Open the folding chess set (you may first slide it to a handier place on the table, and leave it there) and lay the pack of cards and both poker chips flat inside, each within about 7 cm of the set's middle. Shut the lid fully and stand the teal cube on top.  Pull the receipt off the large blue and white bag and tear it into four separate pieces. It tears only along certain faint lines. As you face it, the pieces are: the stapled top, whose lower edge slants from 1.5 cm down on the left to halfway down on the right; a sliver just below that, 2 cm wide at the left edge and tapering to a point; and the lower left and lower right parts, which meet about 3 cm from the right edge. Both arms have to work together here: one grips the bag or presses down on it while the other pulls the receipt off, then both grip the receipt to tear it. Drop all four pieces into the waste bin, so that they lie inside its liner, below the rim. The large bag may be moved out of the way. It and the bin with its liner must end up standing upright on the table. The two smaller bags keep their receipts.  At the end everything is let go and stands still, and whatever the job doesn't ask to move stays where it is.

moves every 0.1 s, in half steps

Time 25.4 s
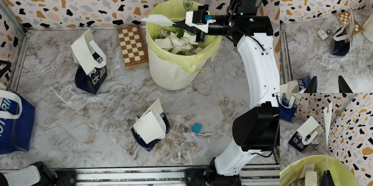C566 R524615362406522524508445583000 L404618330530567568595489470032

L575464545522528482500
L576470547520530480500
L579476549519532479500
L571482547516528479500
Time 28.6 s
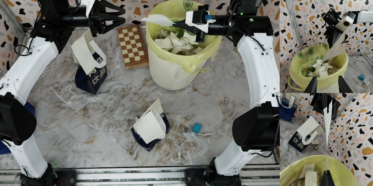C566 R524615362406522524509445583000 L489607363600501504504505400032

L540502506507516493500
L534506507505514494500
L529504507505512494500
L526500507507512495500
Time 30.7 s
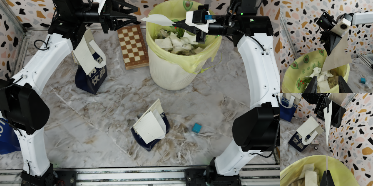C566 R524615362406522525509445583000 L497608365600496493493510401032

L514510491528496496500
L520514486541494493500
L522514485546492493500
L520498483553490491500
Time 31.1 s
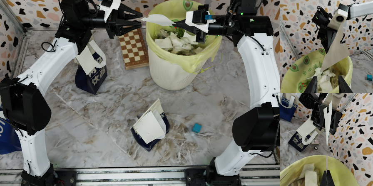C566 R524615362406522525509445583000 L501613363600496492493523403032

L517486481557488490500
L517480478557488490500
L518474476556488488500
L519464479543490490500
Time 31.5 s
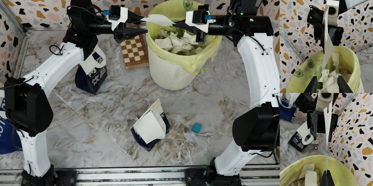C566 R524615362406522525509445583000 L506616362600495493496544410032

L516460485532490491500
L512460487521492495500
L502462491515492495500
L504462493511494497500
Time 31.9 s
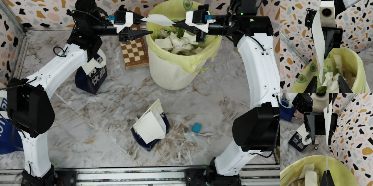C566 R524615362406522525509445583000 L509616361600494494498550414032

L505462494511494497500
L509464492508494497500
L512474495507494498500
L508482497503494500500
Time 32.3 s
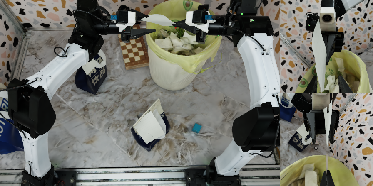C566 R524615362406522525509445583000 L511613359600493494499553415032

L501482501503494500500
L497486503
L496488504500494500495
L496490504500494500495
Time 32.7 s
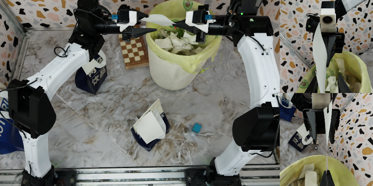C566 R524615362406522525509445583000 L512612359600493494499554416029

L496490502500496500495
L496490502501496499495
L496488499503498500495
L496488499503498500495
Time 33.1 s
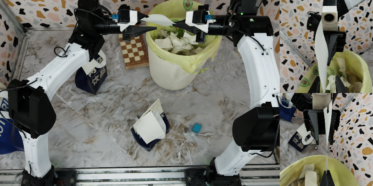C566 R524615362406522525509445583000 L512613360600493496500553415023

L496488496503500500495
L497488495501500499495
L497488495501500499495
L497488495503500497495
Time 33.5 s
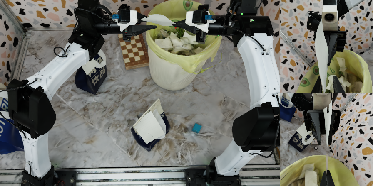C566 R524615362406522525509445583000 L512612360600493496500553415016

L497488495503500497495
L498492496501500499495
L499498499500500500495
L500504500499500501495
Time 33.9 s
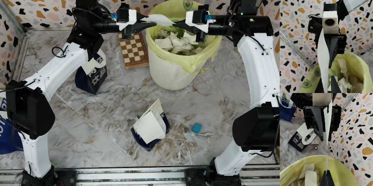C566 R524615362406522525509445583000 L511610360600493496501555416009

L501506501499500501495
L501506501499500501495
L501506501
L500506500
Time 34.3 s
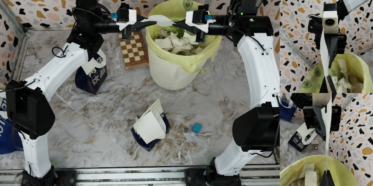C566 R524615362406522525509445583000 L511610360600493496501555416001

L500506500
L499504501
L500504500
L500504500
L500504500
L501504501
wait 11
R511500502
R524504503
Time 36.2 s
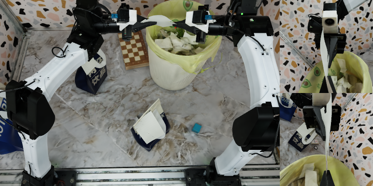C566 R524615362406523525509445583000 L512611359600493496500554416001

R536504505
R543506509
R549508514 L492500506
R553512518 L492500506
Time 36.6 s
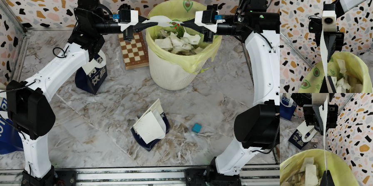C566 R531614363406522526510444582000 L512611359600493496501554416001

R538520521489502501500 L496500502
R524526524476504503500 L501500496
R516526530463508502500 L503500494
R515524535456512504500 L503500494
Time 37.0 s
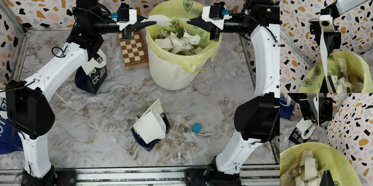C566 R536615366407523527512450586000 L511611360600493497501554416001

R512522529463512502500 L504500496
R513528528460514502500 L504500496
R512528529460514499500
R512528535463514499500
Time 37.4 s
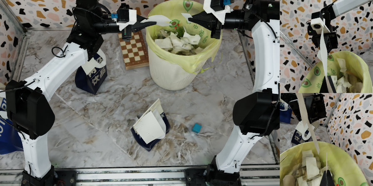C566 R537615369407526528518463591001 L511611360600493496500554416001

R512528529470512497500
R510532525470510497500
R510528525472510499500
R510528528472512499500
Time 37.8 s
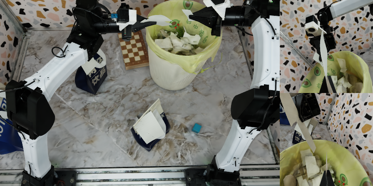C566 R538616372408528529521473594001 L511611360600493496501554416001

R511532526469512499500
R510530525472510499500
R510528522479508497500
R506528514483506498500
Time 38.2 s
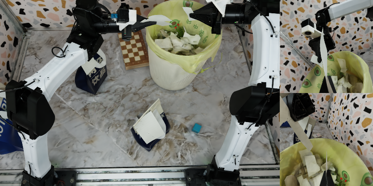C566 R538617374409530529524481595000 L511611360600493496501555416001

R506526511487504496500
R506524511489504498500
R505524512491504498500
R503522511493502499500
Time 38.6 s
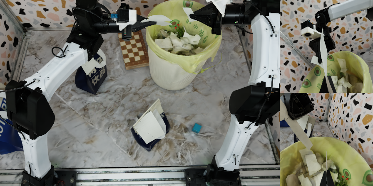C566 R539618374410532530526484595000 L511611360600493496501555416001

R503518508
R502514507
R500506503
hold
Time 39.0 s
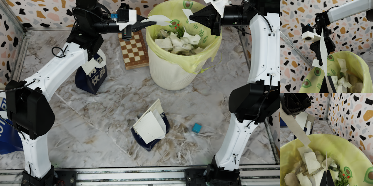C566 R539621375410533529526486596000 L511611360600493496501555416001

R500496497
R500496497
R500496497
R499496499
R499496499
R499496499
R500496497
R499496499
R499496499
R500496497
R499496499
R499496499
R499496499
R499496499
R499496499
R499496499501500499534
R499496499501500499534
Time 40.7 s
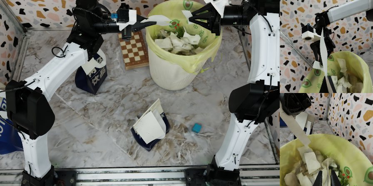C566 R539621375410533529526486596024 L511611360600493496501555416001

R499496499501500499519
R501496499
R501496499
hold
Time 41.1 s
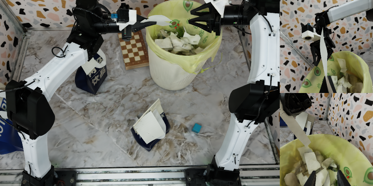C566 R539620375410533529526485596033 L511611360600493496501555416001

R484480475511494497500
R469464454522486493500
R457446434532480491500
R445432421540476488500
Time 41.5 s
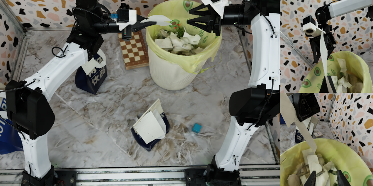C566 R536615370409532527520474595033 L511611360600493496501555416001

R443434417540476488500
R446438419540476488500
R448448426538478488500
R447458434535478488500
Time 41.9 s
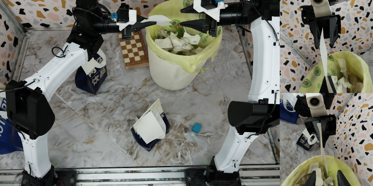C566 R528604359408531523507456589033 L511611360600493496501555416001

R449478458524486492500
R454494480514492494500
R457510500507498495500
R458518517
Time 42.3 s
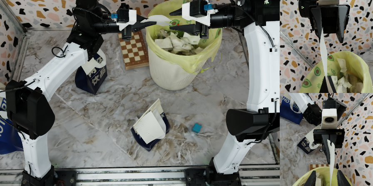C566 R518602352407532518498446584033 L511611360600493496501555416001

R471518520
R486508519
R496498513503506500467
R499498507503504500467
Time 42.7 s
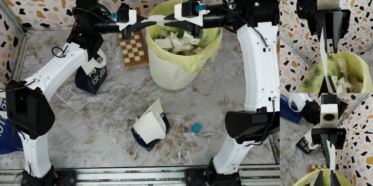C566 R516603354407532519498445584007 L511611359600493496500555416001

R499500504500504500487
L499498504
L499498504
L499498504
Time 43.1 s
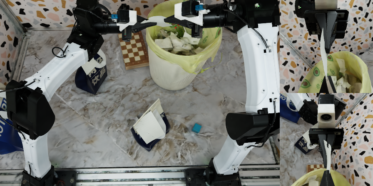C566 R516603355408532521500445584000 L511611359600493495500554416001

R505494494 L499498504
R515486486 L499498504
R522478482
R527472479
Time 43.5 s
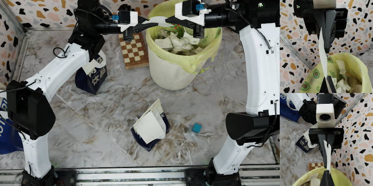C566 R517602353409535522500446584000 L513610358600492494499556417001

R535476485497498503500 L495502509
R541482493495500506500 L491508513493496502500
R550504516486504509500 L487512515493496502500
R559522536480510514500 L483512517493498502500
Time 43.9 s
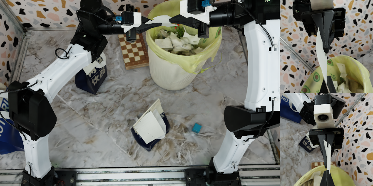C566 R519601352408534519500451587000 L515609357599492494500557418001

R558526543481514512500 L477512520495498503500
R567542560476520508500 L474512520495498503500
R578556578475526504500 L473508519
R578554581477528501500 L473502516
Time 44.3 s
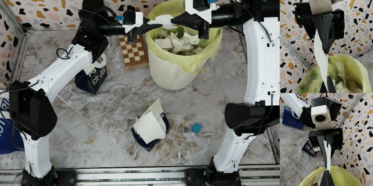C566 R521603354405529515502460592000 L516612358600493495500552415001

R589566593473532500500 L472500513
R598572601472536499500 L469492510507500498500
R596564594479536497500 L469484507511500497500
R600566598478538494500 L469476502517502496500
